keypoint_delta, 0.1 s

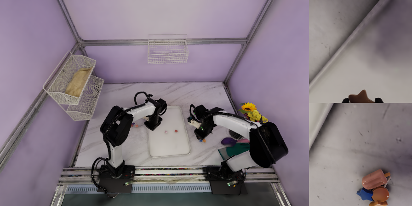R 280 804 355, 1 100 -1, 77 0 64, 37. L -18 805 412, -2 100 -2, 70 3 71, 20. Camera 861, -1 79 61, 100 1 0

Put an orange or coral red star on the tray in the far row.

R516499495503500505494499500 L514502495500499499507500505
